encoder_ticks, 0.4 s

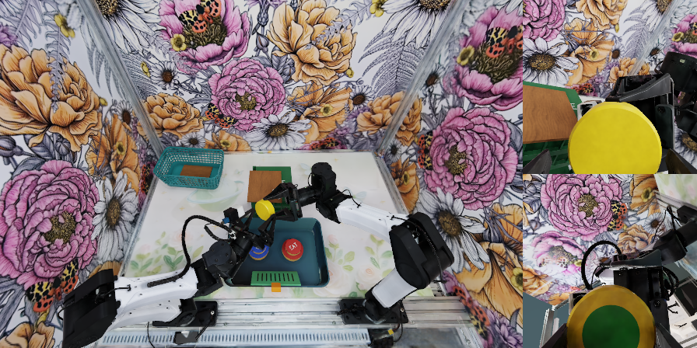R joints 30 93 56 27 -77 115, 242 26 273, -30 95 -5, -53 -21 -82, 63. L joints -63 58 18 47 -30 -24, 221 51 264, 83 -55 9, -52 -72 46, 88. Camera -133 47 886, 64 1 -77, -1 -100 -2
2387,3111,2687,2356,1167,3355,63,1335,2713,2249,2585,1712,1779,88

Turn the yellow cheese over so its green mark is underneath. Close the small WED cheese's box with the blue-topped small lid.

2387,3111,2687,2356,1167,3355,53,1335,2717,2251,2609,1714,1778,88
